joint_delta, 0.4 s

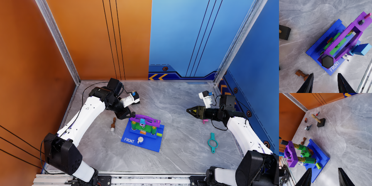R joints -10 75 53 -31 -52 -3, 323 -231 195, 51 70 -50, 39 -71 -59, 43. L joints -22 89 86 -66 21 35, 295 119 213, 19 -45 -87, -88 -47 5, 43. Camera -135 49 872, 66 1 -75, 1 -100 -1

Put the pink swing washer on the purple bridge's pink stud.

R470662686308626747499 L747400320533827774501
